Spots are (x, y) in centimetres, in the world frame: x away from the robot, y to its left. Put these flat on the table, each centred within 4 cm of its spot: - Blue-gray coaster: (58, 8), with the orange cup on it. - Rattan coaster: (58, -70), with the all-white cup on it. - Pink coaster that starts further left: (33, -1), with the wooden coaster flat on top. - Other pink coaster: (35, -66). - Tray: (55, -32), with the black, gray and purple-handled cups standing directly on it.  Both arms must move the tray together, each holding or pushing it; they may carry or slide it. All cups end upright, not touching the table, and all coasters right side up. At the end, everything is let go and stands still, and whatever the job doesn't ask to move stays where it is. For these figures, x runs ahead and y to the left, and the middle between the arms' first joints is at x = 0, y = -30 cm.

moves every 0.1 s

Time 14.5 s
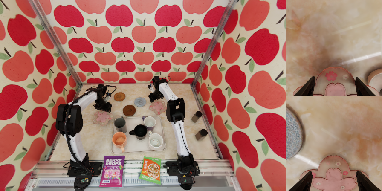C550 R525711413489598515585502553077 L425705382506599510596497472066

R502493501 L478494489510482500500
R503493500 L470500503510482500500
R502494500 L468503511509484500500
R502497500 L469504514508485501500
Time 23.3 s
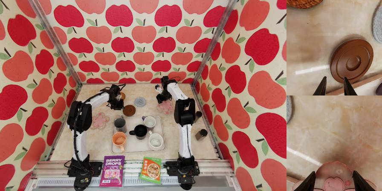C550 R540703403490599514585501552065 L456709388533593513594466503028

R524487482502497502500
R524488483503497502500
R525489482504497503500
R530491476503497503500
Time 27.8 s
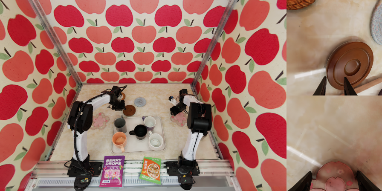C550 R566717386487598517583502556077 L458712389534592516594465500028

R502469499 L497529496497499501500
R502459502 L499526496497499502500
R503451506503501499500 L501524495496500502500
R502451507505500498500 L502523495496500502493
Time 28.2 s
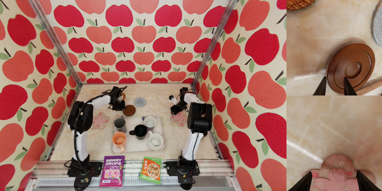C550 R566711385486598512583505556077 L459713390534592518594465500027

R502453507505500498500 L503523494495500502493
R502463505505500498500 L503523495495500502493
R502471505505500499500 L503523495495500501500
R501476505505500498500 L502523495495500501480
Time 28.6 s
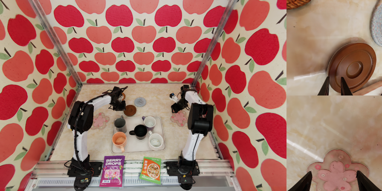C550 R566707385486598512583505556077 L460713389534592518594465500012

R502477507506500498500 L501523495495500502482
R502476508506500498500 L501522495495500502495
R501476509507500498500 L500521495496500501500
R501478509506500498500 L499521494496500502500
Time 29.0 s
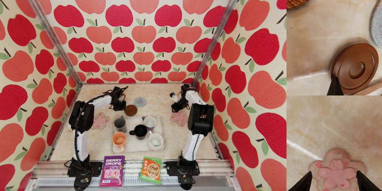C550 R566703385486598514583504556077 L461714390535592518594465500000

R501485507505500499500 L498520493495500502500
R501495503 L497511492495500502500
R501502499 L496501491495500502500
R500504499 L495493491495500502500
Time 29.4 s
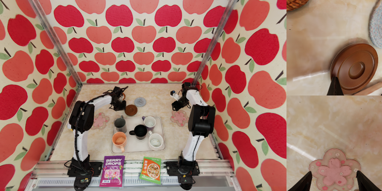C550 R567700386487598517583501556077 L461714390535592518593464500000

R500504499 L495487492495500502500
R500504499 L495482494496500502500
R500503499 L496479497
R500503499 L496481497
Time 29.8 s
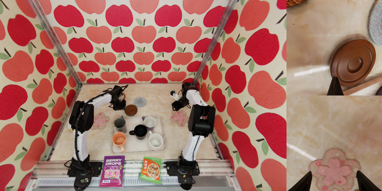C550 R567700386487598517583501556077 L460711389534593514594466502000

R500503499 L496483497
R500503499 L496482498
R500503499 L497479500
R500503499 L497478500
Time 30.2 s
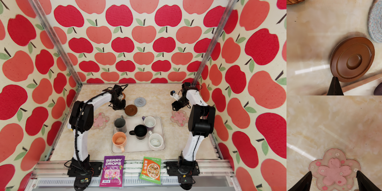C550 R567700386487598517583501556077 L460710388533594512594467502000

R500503499 L497478500
R500503499 L497480500
R500503499 L497482501
L497483501
